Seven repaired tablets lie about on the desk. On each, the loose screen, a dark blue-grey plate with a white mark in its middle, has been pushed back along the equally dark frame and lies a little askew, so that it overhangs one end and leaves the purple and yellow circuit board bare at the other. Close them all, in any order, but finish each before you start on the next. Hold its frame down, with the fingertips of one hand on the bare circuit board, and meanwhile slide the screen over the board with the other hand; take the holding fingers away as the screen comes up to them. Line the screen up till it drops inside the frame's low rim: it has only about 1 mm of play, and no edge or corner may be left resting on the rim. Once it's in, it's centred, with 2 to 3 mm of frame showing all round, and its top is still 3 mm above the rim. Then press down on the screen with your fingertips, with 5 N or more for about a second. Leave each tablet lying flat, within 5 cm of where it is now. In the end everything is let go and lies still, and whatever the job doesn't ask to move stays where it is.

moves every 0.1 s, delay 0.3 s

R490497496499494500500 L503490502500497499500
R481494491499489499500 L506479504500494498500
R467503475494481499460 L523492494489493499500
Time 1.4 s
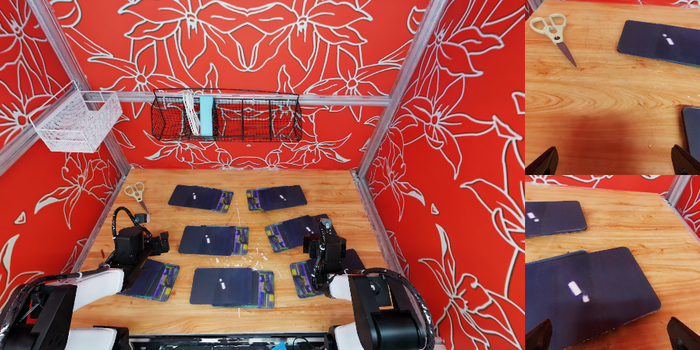C546 R562704370514547587599490489095 L406703368493555583599498510096

R457513461489475499460 L539506485480493499500
R449521447484470499460 L556516473472496500500
R446523438481468498460 L561521464467496501500
R444509441484467498460 L564516462466497501500
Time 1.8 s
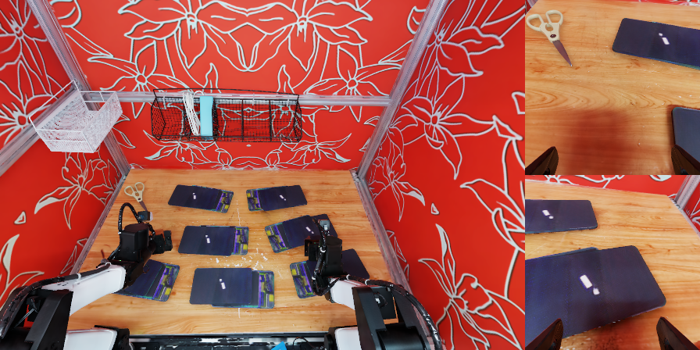C546 R557703366507548587599489498067 L412700368493559580599497511096

R443498446486467499472 L565509462467497501500
R444494448488468499489 L566507460466498501500
R444488450489468500500 L567507456465500501500
R443486450489469502500 L568507457465501501500
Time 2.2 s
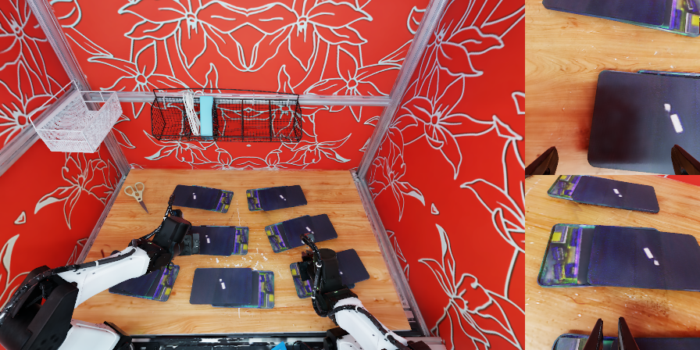C546 R541703350480556580595490531006 L438703362499579561600497505096

R443488449489471504500 L566505458466501502500
R451497456488476502500 L556505468473501502500
R459503465488480500500 L547505475479501501500
R474516479492488500500 L531511486487500500500
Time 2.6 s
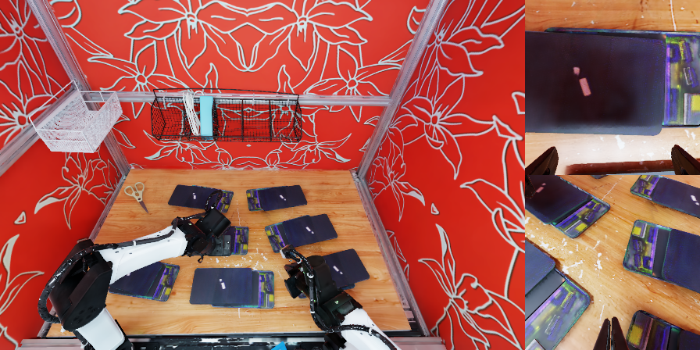C546 R522699335454561564579494562000 L465703355505593537600495500096

R483525487496492501500 L524517497494499498500
R490523493499496503500 L505529492495499502500
R493520496500498503500 L492538486494499506500
R496511501502499502500 L483534486494500509500
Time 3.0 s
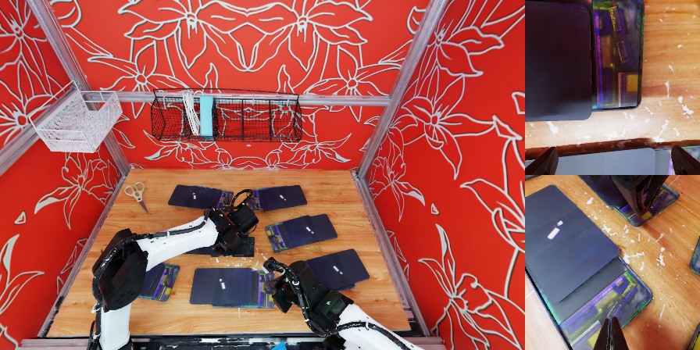C546 R511705324445570544563501578000 L484705352509597521600491498096

R500510503502501500500 L478529489494499510500
R501505502 L484517494496500508500
R500501503 L487509496498500506500
R500500502 L490507495498500505500
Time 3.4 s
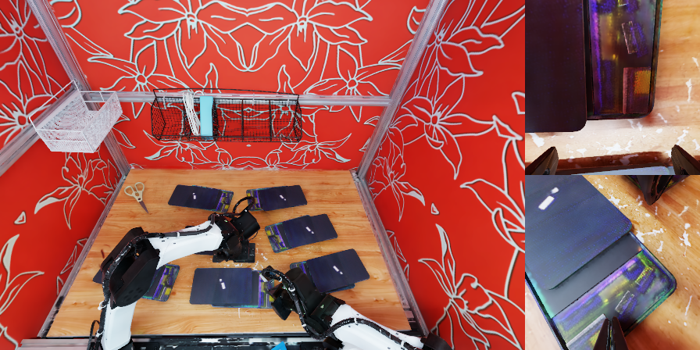C546 R511713322446573542562502578000 L482713350506598517600494498096

L490507495498500506500
L489507495498500506500
L489507495498500506500
L490506496498500505500
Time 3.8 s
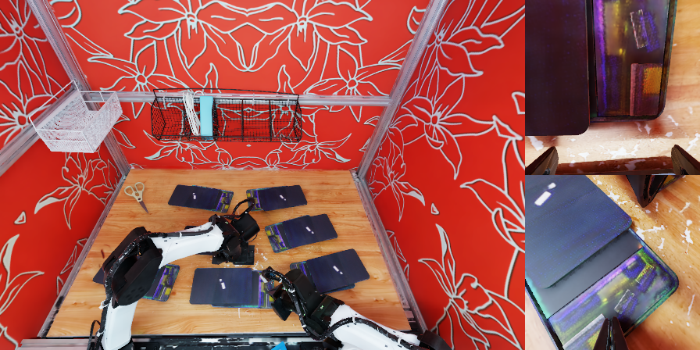C546 R512714322446573542563502578000 L482714349505598517600495498096

L492506496498500504500
L494504497499500503500
L496502498
hold
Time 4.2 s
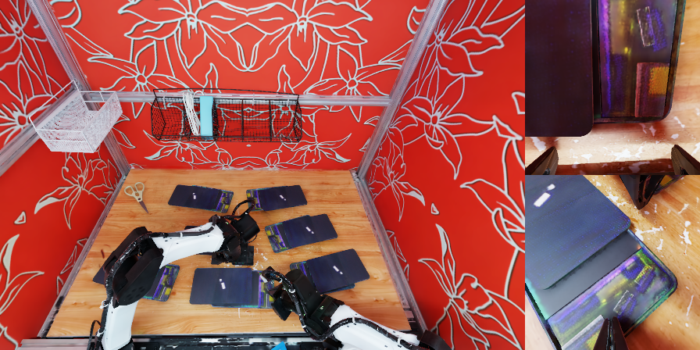C546 R512714322446572543563501578000 L481715349503599516600497498096

hold
hold
hold
hold
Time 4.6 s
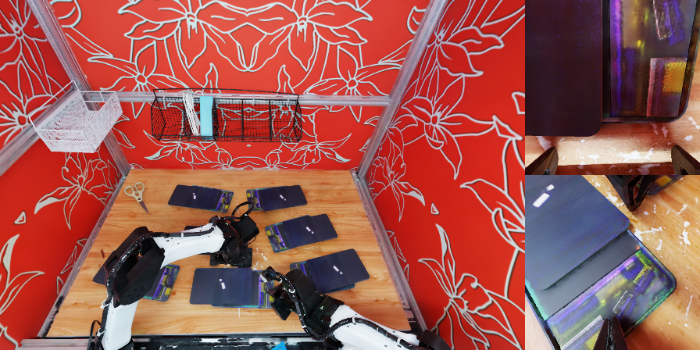C546 R512714322446572543563501578000 L479716348501599515600500498096

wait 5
R504506496497499497500 L501499494497500500500
R509512491495498495500 L500500487494499500500
R510514491494499494500 L501501483492499500500
R512516490494499493500 L503501481491499499500
R513518488493500493500 L503500481491499499500
R514518488493500492500 L504500481492499499500
R514518488493500492500 L504500480491500499500
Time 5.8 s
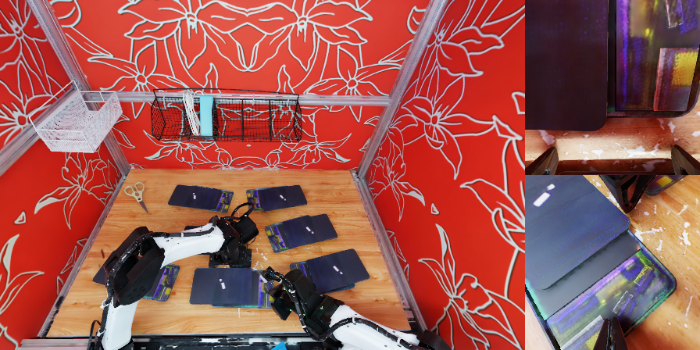C546 R512714322446572543562500578000 L478717346499599511600501499096

R514519488493500492500 L503500480491500499500
R514518488493500493500 L503500479491504500500
R514518488493500493500 L503500478491508500500
R514518488493500493500 L503500481492509500500
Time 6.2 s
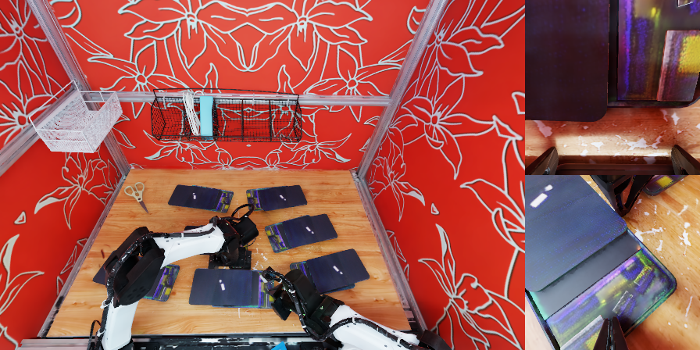C546 R512714322446572543562500578000 L478717344499600509600501499096

R514519488492500492500 L504500484494510500500
R513518488493500492500 L501498504502507500500
R512516489493500493500 L499496524510503500500
R512516489493500493500 L501487525508502500460
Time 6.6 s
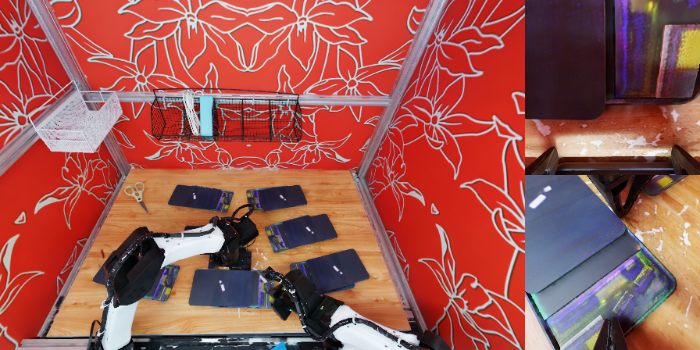C546 R512714322446572543562500578000 L478717344500600508600501496096

R511515489493500494500 L505477523505501499460
R509512492495501495500 L494467511503501498460
R507510494496501496500 L481462500502501497460
R504506496498501498500 L463471489500502496460
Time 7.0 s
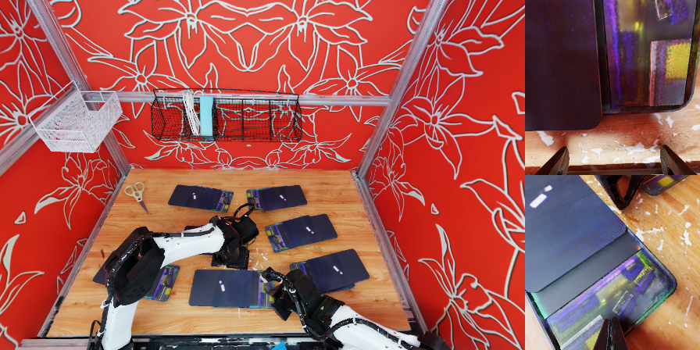C546 R512714322445572543562500579000 L479716347500599513600501492067

R502503499499501499500 L456473487500503493472
R501502500 L441483475495502495488
R501502500500501499500 L430492464491501499500
R500500500500501500500 L434498456489500501500
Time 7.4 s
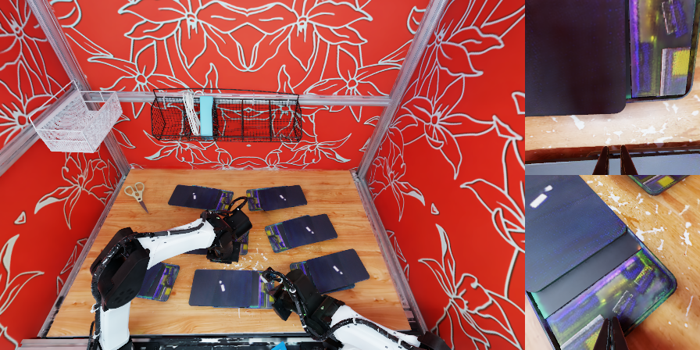C546 R512714322445572543562500579000 L469708346501599513600500491000

R500499501 L443499453489499501500
R499498502501501501500 L471502465494498498500
R498497503 L491506477498497495500
R497495503502501502500 L504516487498498497500
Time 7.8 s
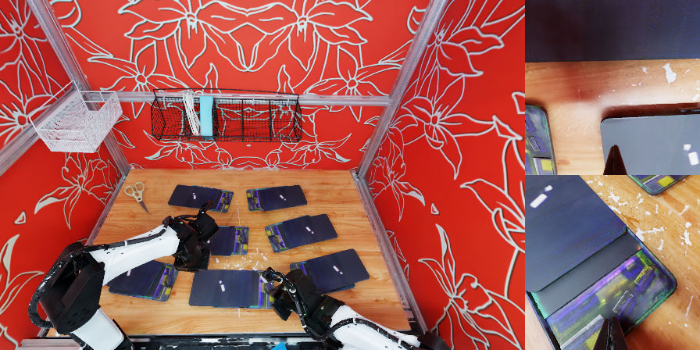C546 R512714322445572543562500579000 L448707336498600505600502494000

R496494504502500502500 L508525491496498499500
R497495503 L504522494496499501500
R497496501500501502500 L497518495496499503500
R497496501 L497508497
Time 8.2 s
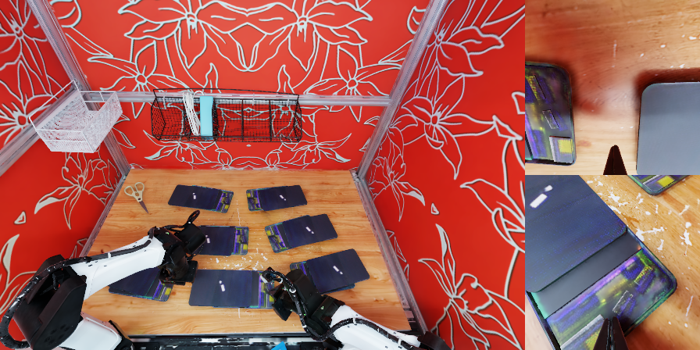C546 R512714322445572543562500579000 L441711328497600500600503495000

R497496501 L500502500
R497496501
R497496501
R497496501
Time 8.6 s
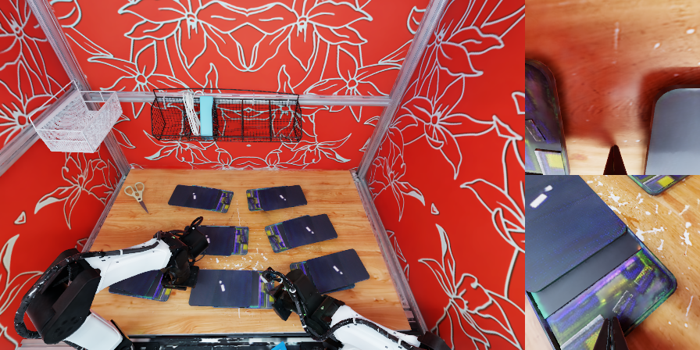C546 R512714322445572543562500579000 L441716326494600496600505494000

R498496502
R498496502
R497496502
R497496502
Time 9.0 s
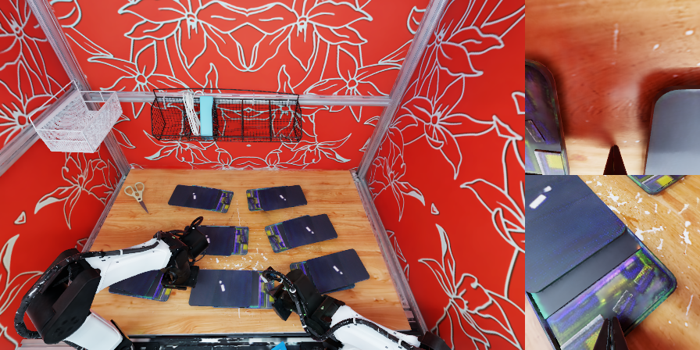C546 R512714322445572543562501578000 L441716326494600497600505494000

R497496502
R497496502
R497496502
R497496502
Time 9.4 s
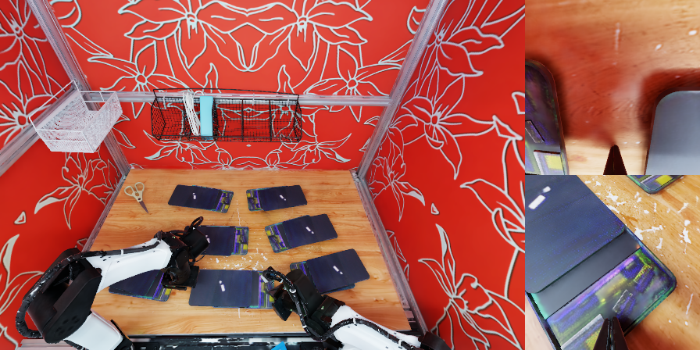C546 R512714322446572543563501578000 L441716326494600496600506495000

R509512493496500494500 L508500501501500497500
R521528483491500487500 L515500502502499494500
R520527484491500488500 L519500501502499493500
R519526485492500488500 L521500500502499492500
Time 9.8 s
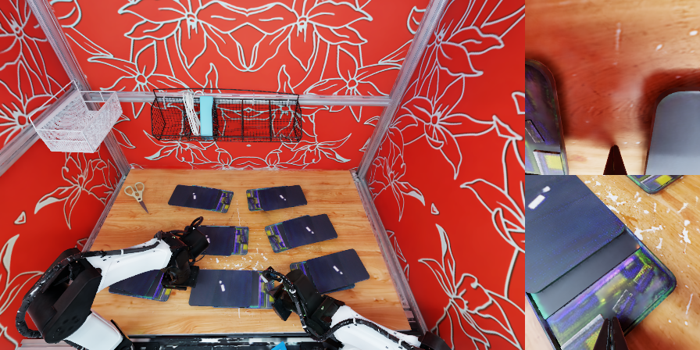C546 R512714322446572543563501578000 L441716326494600496600506496000

R518526485492500489500 L522499499502500493500
R518525485492500489500 L522499499502500493500
R518525485492500489500 L522499498502500493500
R518525485492500489500 L523499499502500493500
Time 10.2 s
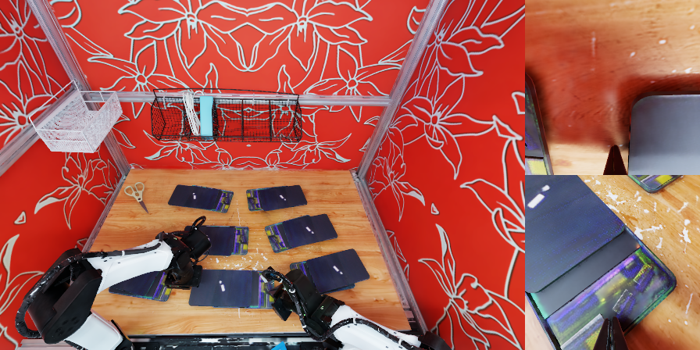C546 R512714322446573543563501578000 L445717327499600499600501497000

R518525485492500490500 L524498499503500492500
R518525485492500490500 L524498499503500492500
R518525486492500490500 L524498499503500492500
R518525486493500490500 L524497499503500492500
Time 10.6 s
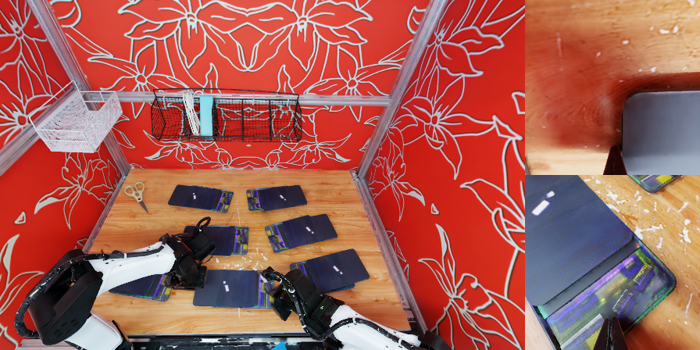C546 R512714322447573543563501578000 L449717326502600502600498497000

R507506496498500496500 L522497499502500493500
R496488506504500502500 L520497499502500493500
R493472507506499505500 L518497499502500494500
R489456509507498507500 L517497500502501494500
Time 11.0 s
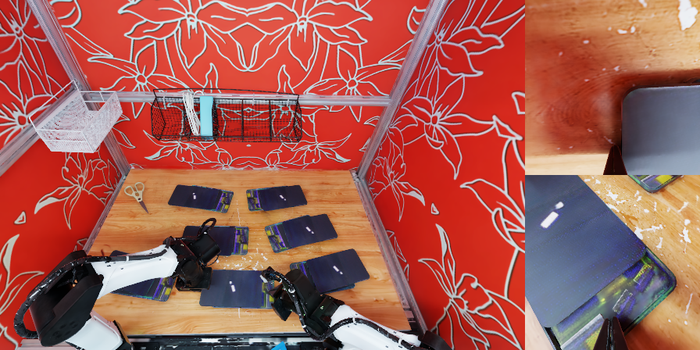C546 R512714322447573543563501578000 L455716326507600505600493497000

R493455506506498506500 L517497500502501494500
R495456505506498506500 L516497500502501494500
R505469495504497504500 L516497501503500495500
R511478487502496502500 L515497501503500495500
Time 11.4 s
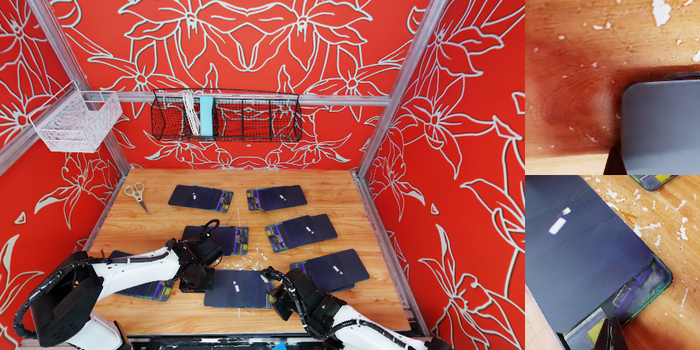C546 R512709322447573543563500578000 L458716325509599507600491497000

R517488482501496502500 L513497499502501496500
R519497479500496501500 L510498498502502497500
R516502486501498501500 L505479504502502496500
R512509491500500500500 L500461509502503494500
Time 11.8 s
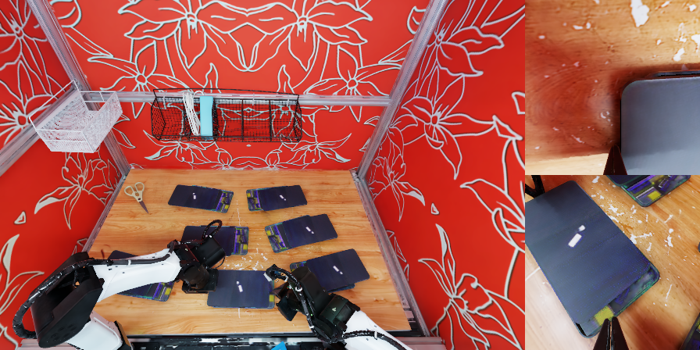C546 R516704318446573543562500578000 L461716325512599508599488497000

R505508497 L493466507501500506500
R499500501502499503500 L488479502500499518500
R495493506504499504500 L485494494497499528500
R494491507505499505500 L482502489495499534500
